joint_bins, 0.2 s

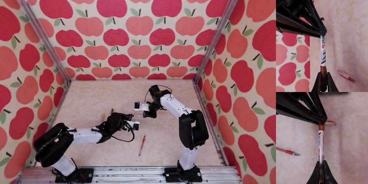R joints 20 104 81 -56 -27 -65, 324 -99 106, -2 48 -88, 100 -3 -4, 9. L joints -46 94 39 30 -7 69, 320 -6 103, 69 -58 -44, -51 3 -86, 13. Camera -117 -56 886, 64 0 -77, -1 -100 -1

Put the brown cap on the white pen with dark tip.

129 128 128 128 128 129 0 128 128 129 128 128 128 0
